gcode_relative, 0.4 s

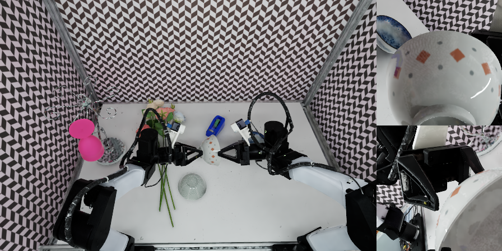R 281 -31 226, 6 98 -17, 69 -16 -70, 2. L 307 55 196, 22 -96 -18, -65 -28 71, 65. Camera -111 82 873, 62 0 -78, -1 -100 -1

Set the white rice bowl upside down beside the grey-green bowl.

T1 G91 G1 X0.0 Y0.0 Z0.0 A-0.1 B0.2 C0.0 S0.0
T2 G91 G1 X0.5 Y0.0 Z-0.4 A0.0 B0.0 C0.0 S66.0
